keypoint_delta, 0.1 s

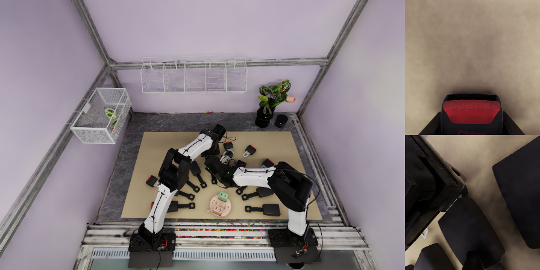R 32 870 458, -24 70 67, 70 61 -38, 0. L 13 887 551, -7 95 30, 99 2 16, 51. Camera 912, -2 79 61, 100 2 0

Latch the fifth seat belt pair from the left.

R512518490506508493507507492 L500503501485500495517501500
